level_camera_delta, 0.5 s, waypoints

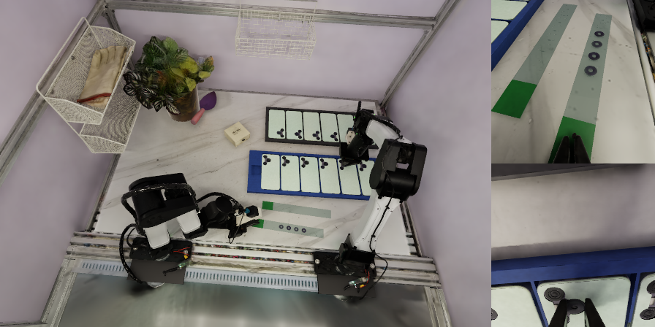R 421 891 512, 0 100 -1, 99 0 -15, 13. L 57 906 272, 87 49 10, 11 1 -99, 2. Camera 919, 2 87 49, 100 -2 0

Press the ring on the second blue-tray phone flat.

R498489500501500501526 L497505499498500503501
